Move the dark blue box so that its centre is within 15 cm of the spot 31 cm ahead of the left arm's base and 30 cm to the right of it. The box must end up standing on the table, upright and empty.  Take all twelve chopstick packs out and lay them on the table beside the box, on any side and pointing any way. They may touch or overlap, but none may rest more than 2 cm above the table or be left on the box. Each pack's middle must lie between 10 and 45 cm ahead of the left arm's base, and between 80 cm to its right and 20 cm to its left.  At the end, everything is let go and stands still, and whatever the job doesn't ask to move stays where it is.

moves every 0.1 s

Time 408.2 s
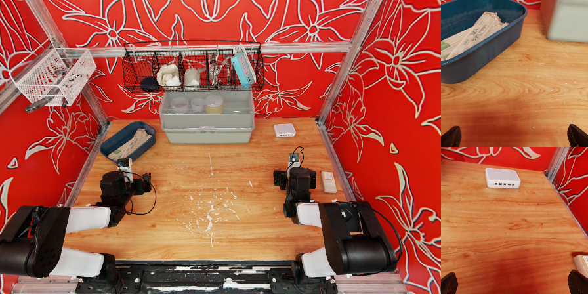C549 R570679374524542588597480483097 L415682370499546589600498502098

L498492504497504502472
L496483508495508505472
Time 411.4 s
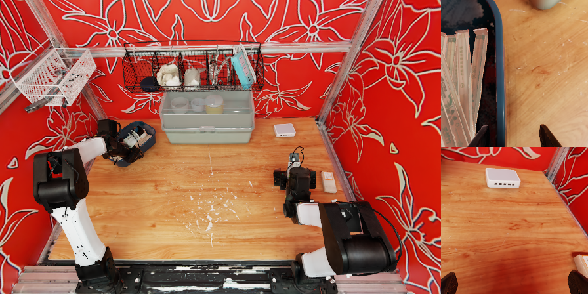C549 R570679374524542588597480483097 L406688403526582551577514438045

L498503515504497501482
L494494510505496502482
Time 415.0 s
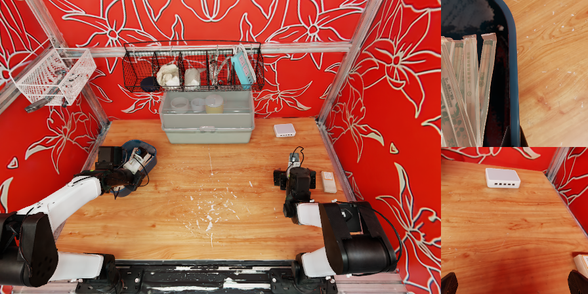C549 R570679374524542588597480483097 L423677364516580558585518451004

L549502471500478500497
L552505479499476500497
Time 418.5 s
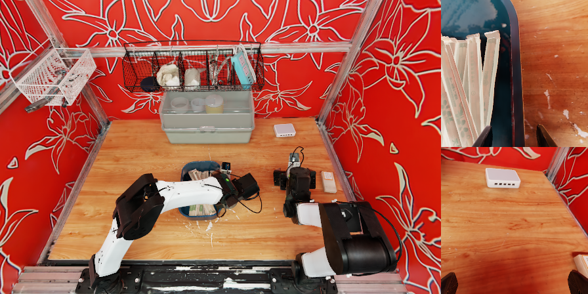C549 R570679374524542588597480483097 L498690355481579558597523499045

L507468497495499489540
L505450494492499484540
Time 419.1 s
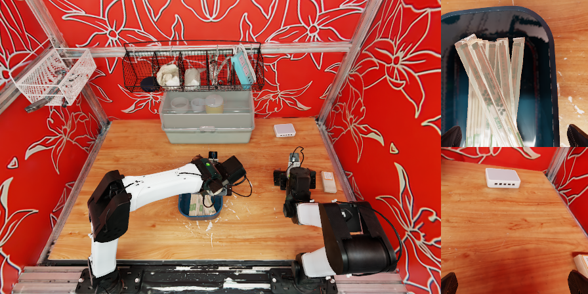C549 R570679374524542588597480483097 L487675353489587548599513501097

L462494499496501488500
L487496501499502488500
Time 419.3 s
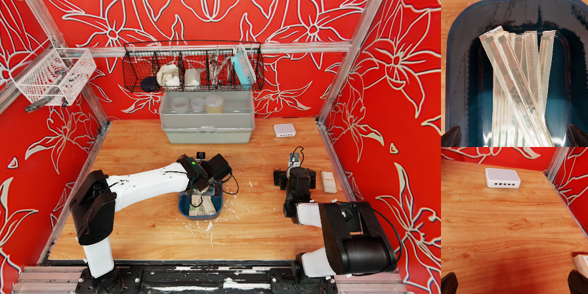C549 R570679374524542588597480483097 L478677353487589545599513501097

L504491501501503488500
L516485503503502487500
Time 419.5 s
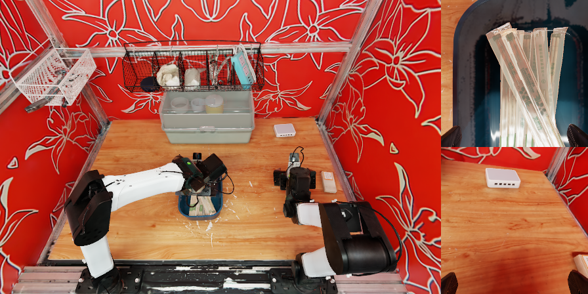C549 R570679374524542588597480483097 L477678353488589544599513501097

L516484502503502488500
L514484501503501489500
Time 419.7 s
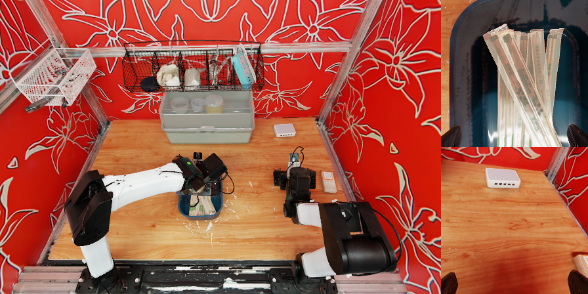C549 R570679374524542588597480483097 L477678353490589544599511500097

L513485501503501489500
L511486501502501490500
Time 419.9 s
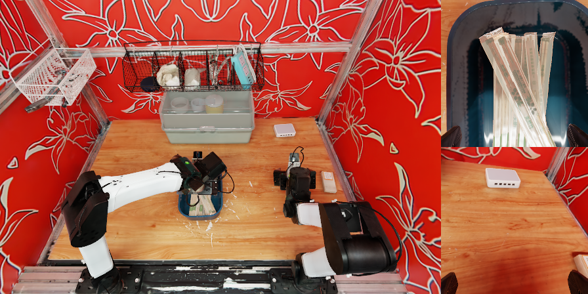C549 R570679374524542588597480483097 L479676353494589546600507500097

L508491500501500493500
L504497500500500497500
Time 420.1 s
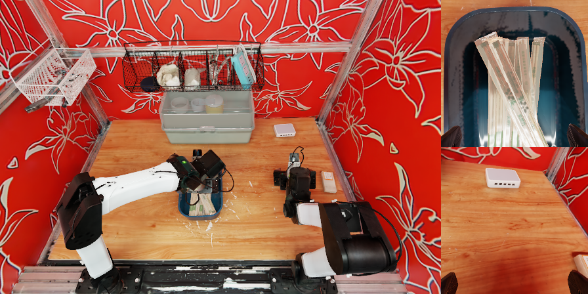C549 R570679374524542588597480483097 L480674353498589546600502499097

L501502500
L500503500
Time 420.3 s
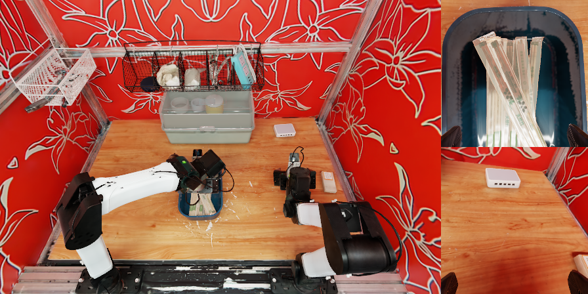C549 R570679374524542588597480483097 L480673353499589546600502499097

L499502500
L499502500
L499502500
L499502500
L499502500
L499502500
L499502500
L499502500
L499502500
L499502500
L499502500
L499502500
L499502500
hold
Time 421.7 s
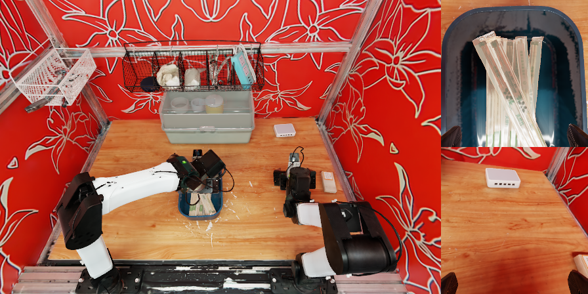C549 R570679374524542588597480483097 L480674353499589546600502499097

hold
hold
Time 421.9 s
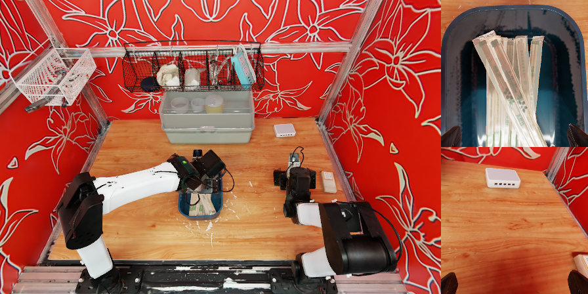C549 R570679374524542588597480483097 L480674353498589546600502499097

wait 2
L498508501496499500500
L496516501491499500500
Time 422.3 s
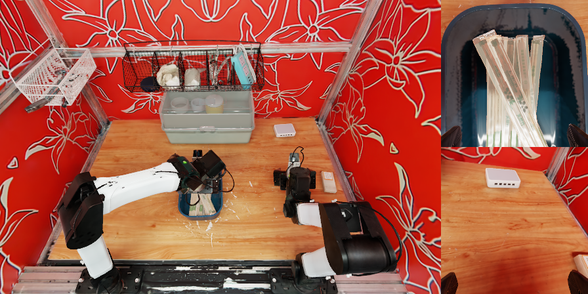C549 R570679374524542588597480483097 L480675353498589545600503500097

L496532503484498500500
L496543505480498499500
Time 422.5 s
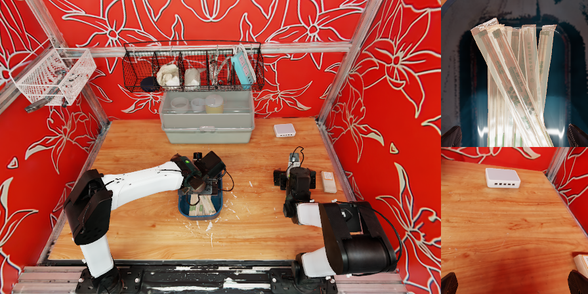C549 R570679374524542588597480483097 L479681354495593538600505501097

L500541507483499497500
L504535505488501496500
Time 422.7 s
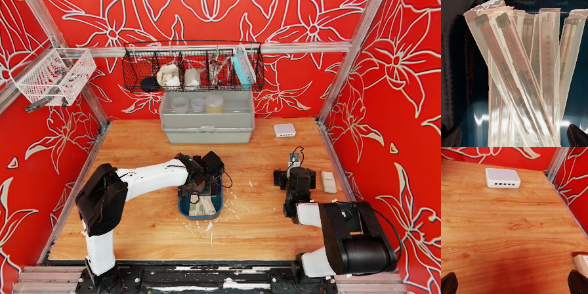C549 R570679374524542588597480483097 L476689355492596528600507504097

L509523503494503494500
L510517503498503494500
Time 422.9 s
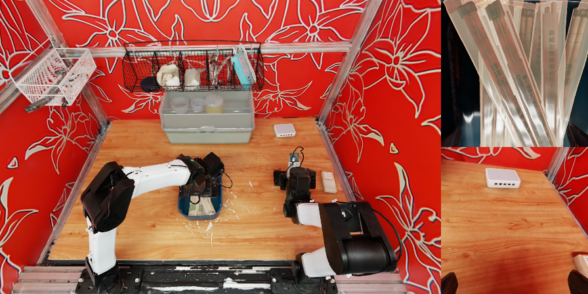C549 R570679374524542588597480483097 L477693355494596526600506503097

L507515502499502495500
L504515502499501497500
